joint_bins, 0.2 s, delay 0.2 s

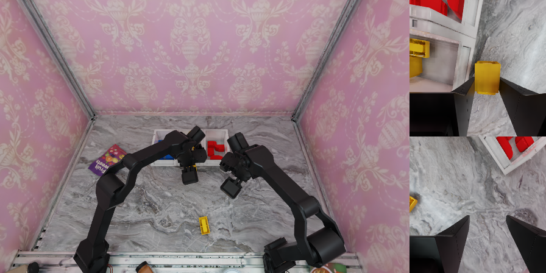R joints 25 82 65 -59 4 -27, 274 -195 140, 26 4 -96, 76 -63 17, 55. L joints -40 127 106 -58 -1 38, 363 2 59, 14 -11 -98, -97 -21 -12, 29. Camera -121 -64 880, 63 0 -78, 1 -100 0

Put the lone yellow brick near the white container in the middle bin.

166 134 119 132 130 201 162 135 142 153 126 114 147 0
